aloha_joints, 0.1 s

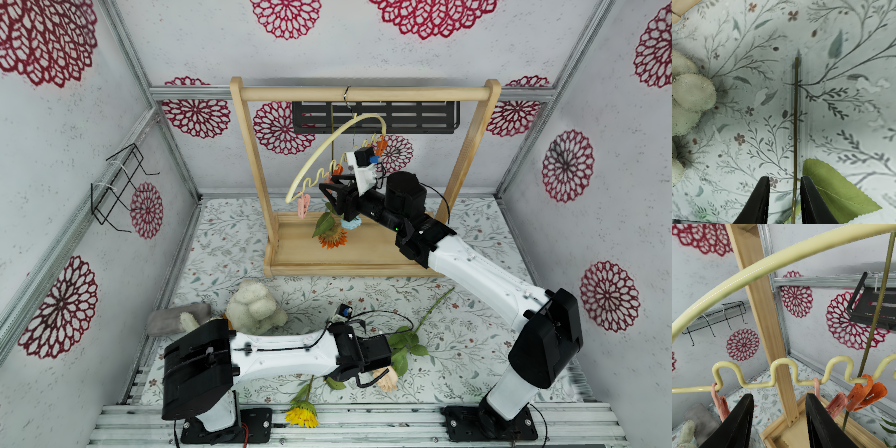R joints 37 99 89 7 -15 11, 405 63 398, 61 79 -3, 78 -60 -18, 40. L joints -74 94 60 -64 -29 -57, 146 87 88, 44 23 -87, -24 -90 -36, 24. Camera -122 59 891, 64 -1 -77, -1 -100 0
[-1.287, 1.635, 1.052, -1.108, -0.500, -1.002, 0.26, 0.647, 1.727, 1.549, 0.114, -0.266, 0.191, 0.43]

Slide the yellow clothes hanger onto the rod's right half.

[-1.287, 1.635, 1.052, -1.108, -0.500, -1.002, 0.25, 0.632, 1.759, 1.611, 0.095, -0.305, 0.166, 0.42]
